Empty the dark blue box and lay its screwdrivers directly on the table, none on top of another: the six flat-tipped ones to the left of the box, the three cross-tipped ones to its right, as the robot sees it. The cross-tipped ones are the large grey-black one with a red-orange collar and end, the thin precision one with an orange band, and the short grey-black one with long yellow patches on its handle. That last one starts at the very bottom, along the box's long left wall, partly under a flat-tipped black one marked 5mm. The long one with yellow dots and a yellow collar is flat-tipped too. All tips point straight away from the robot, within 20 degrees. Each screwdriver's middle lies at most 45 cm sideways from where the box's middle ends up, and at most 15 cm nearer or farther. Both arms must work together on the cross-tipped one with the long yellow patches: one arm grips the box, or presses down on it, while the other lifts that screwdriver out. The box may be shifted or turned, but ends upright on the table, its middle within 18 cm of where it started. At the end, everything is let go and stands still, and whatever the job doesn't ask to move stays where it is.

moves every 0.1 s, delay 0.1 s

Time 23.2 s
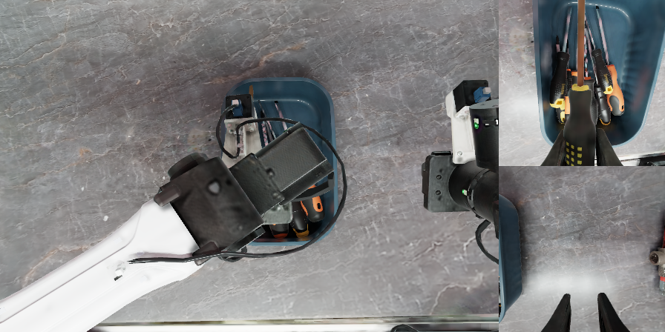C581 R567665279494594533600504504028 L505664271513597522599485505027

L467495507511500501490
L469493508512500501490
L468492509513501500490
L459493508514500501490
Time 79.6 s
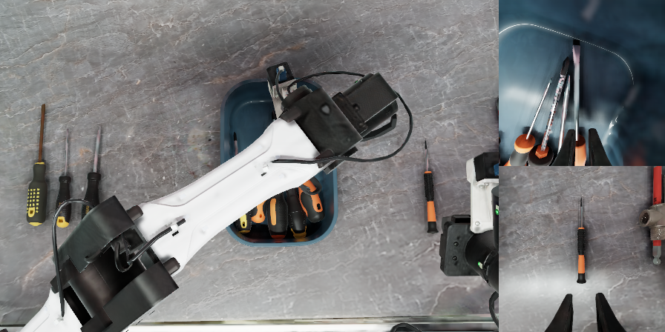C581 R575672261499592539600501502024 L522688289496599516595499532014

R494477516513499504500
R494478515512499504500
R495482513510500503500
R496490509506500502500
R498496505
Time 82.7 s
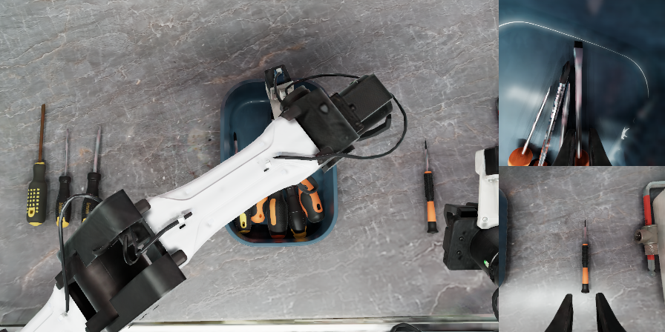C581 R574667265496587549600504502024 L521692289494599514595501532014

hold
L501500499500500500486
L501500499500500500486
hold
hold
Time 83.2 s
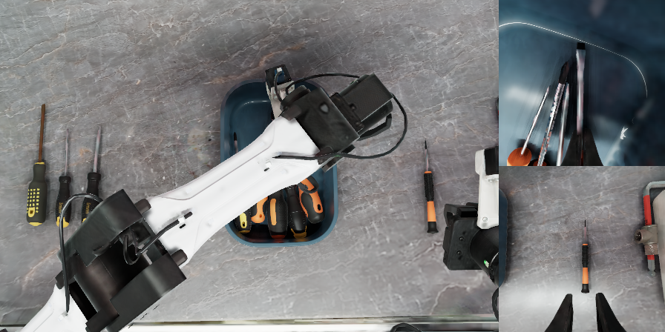C581 R574667265496587549600504502024 L521692290495599514595501532004

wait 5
L501490500501500499497
L501481501502500497497
L502465502504500494497
L503449502507500491497
L504430502510500487497
L503416503512500485497
L487419504513502485497
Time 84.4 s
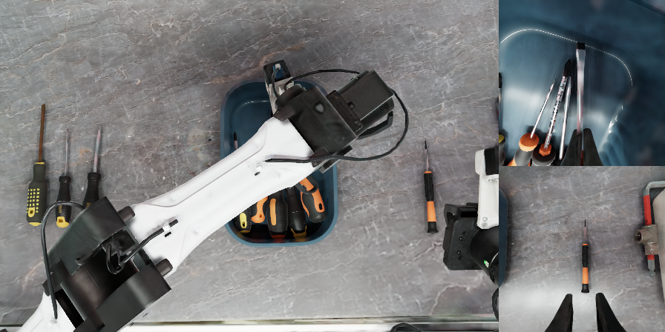C581 R574667265496587549600504502024 L521683290499598518595495532004

L469432503514504488497
L455457502511506494497
L454471508511506497497
L459481512511507497497
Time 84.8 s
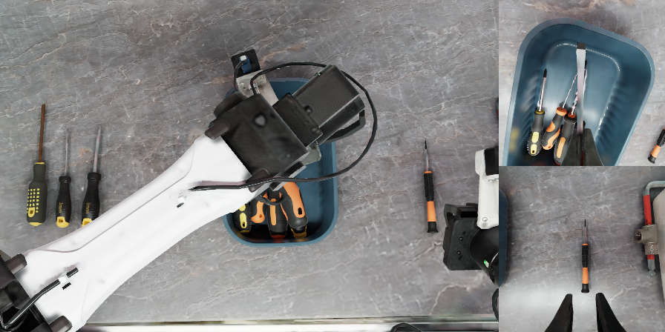C581 R574667265496587549600504502024 L511668288507597524595486529004

L473485510510507498497
L472483509511507498497
L470480510512508497497
L460481509513507498497
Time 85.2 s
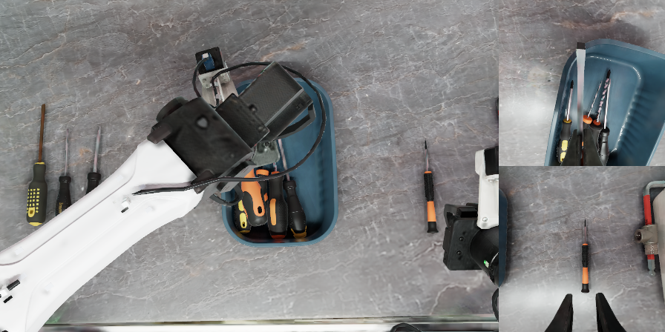C581 R574667265496587549600504502024 L499669288507596527596486523004

L469480510512506498497
L471480511512507498497
L469483511512508499497
L459486508512508500497
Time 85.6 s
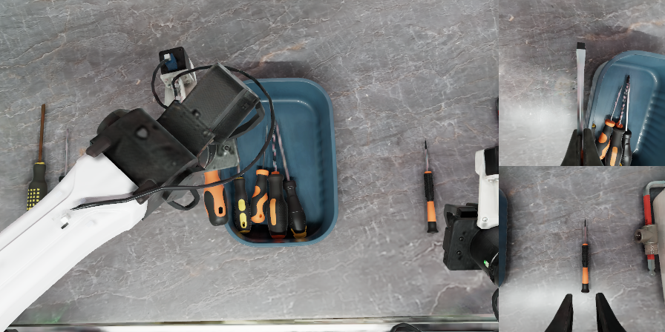C581 R574667265496587549600504502024 L488668289508595531598486518004

L469484508511506499497
L471483508511507498497
L471484509511508498497
L461487507511508499497
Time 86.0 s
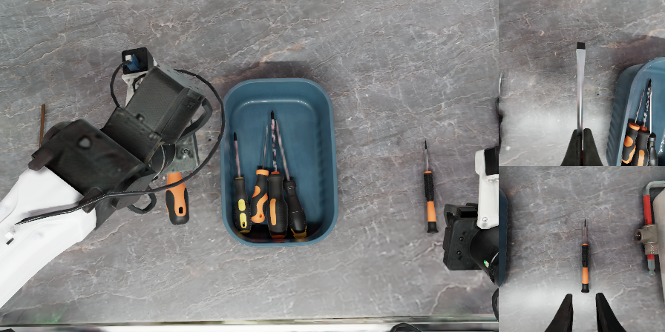C581 R574667265496587549600504502024 L476668289507594534598488513004

L471486507510507499497
L475493507509509499497
L475500507506509500497
L468508505504509501497
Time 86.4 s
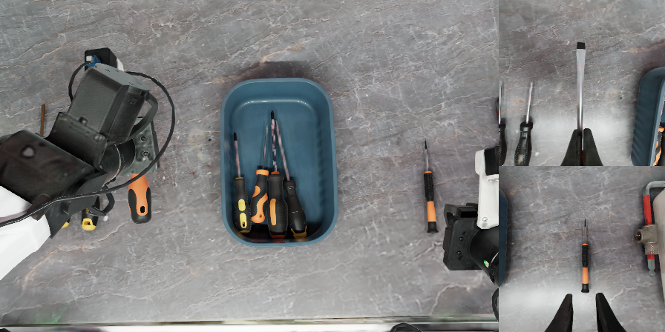C581 R574667265496587549600504502024 L464669289507593536599490508004

L476516505500507502497
L490523505497507502497
L500527506495506502497
L502524505496505502497
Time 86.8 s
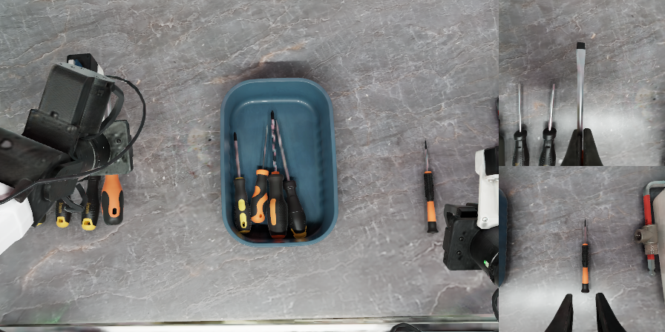C581 R574667265496587549600504502024 L456677289503595530600495505004

L501518506497503501497
L502512507499502500497
L502511508499501500497
L502508509500501500497
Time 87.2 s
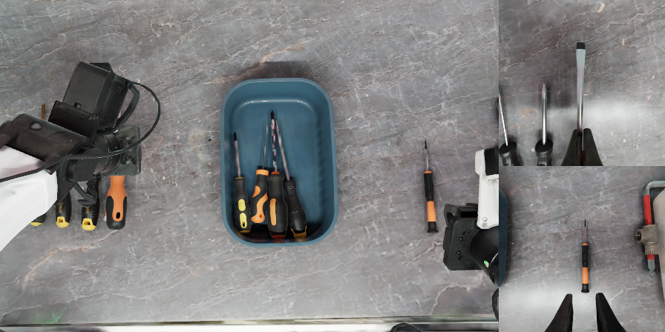C581 R574667265496587549600504502024 L455686287500598519600499502004

L503503510501501499497
L503499511503501498497
L503499510503501498497
L502499509502501499497
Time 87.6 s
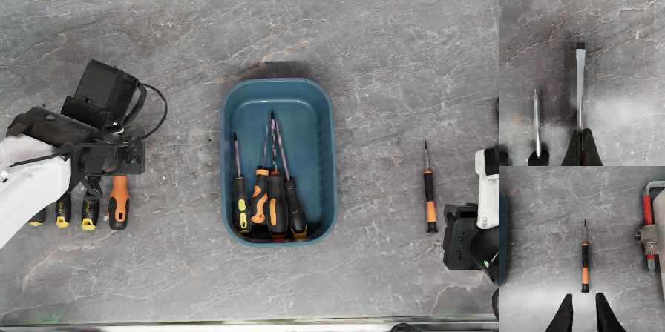C581 R574667265496587549600504502024 L455690287499599515600501502004

L502501509
L502501509501500499497
L502499508
L502497508
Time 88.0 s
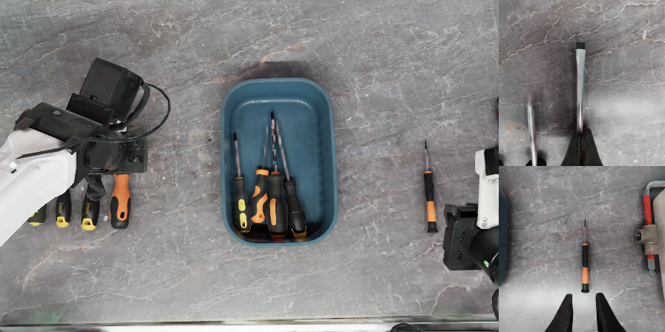C581 R574667265496587549600504502024 L456693288498599513600501502004

L500497505
L500497504
L500497504
L500497504
L500497504
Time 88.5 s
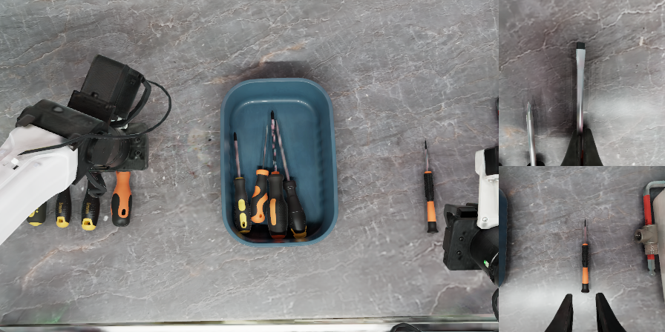C581 R574667265496587549600504502024 L456693289499599513600501502004

L501497503
L501497502
L501497501
L501497501
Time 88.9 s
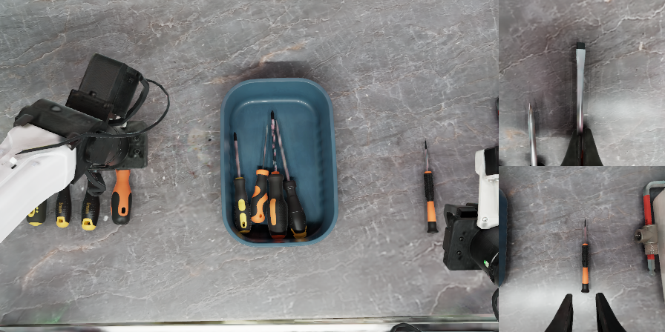C581 R574667265496587549600504502024 L456693290499599514600501502004

L500497500
L500497500
L500497500
L500497500
L500498500
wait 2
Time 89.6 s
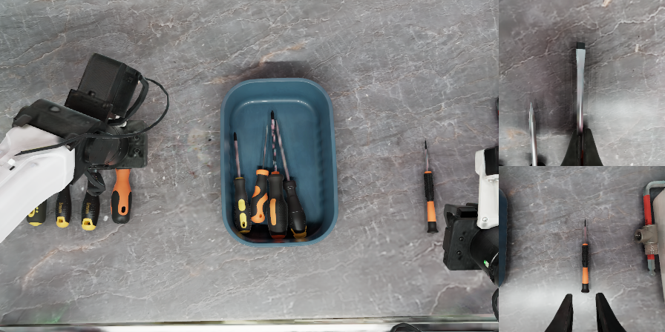C581 R574667265496587549600504502024 L456692290499599515600500502004

hold
hold
L500501499500500500521
L500501499500500500521
L500500499500500500516
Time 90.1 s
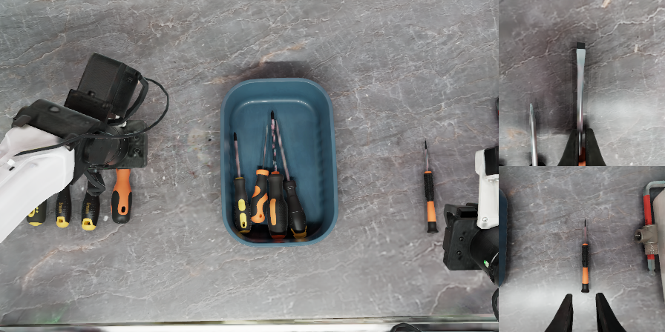C581 R574667265496587549600504502024 L456692290500599515600500502015

hold
hold
hold
L500492500502500499500
L500482500504500499500
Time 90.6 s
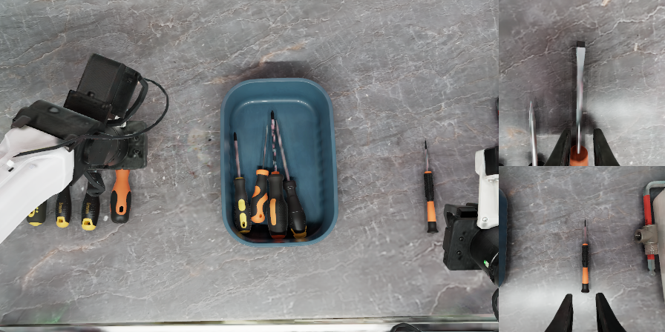C581 R574667265496587549600504502024 L456692290500599515600500502024

L500461501509500497500
L500446501512500496500
L511441498512499495490
L522444495510499495490
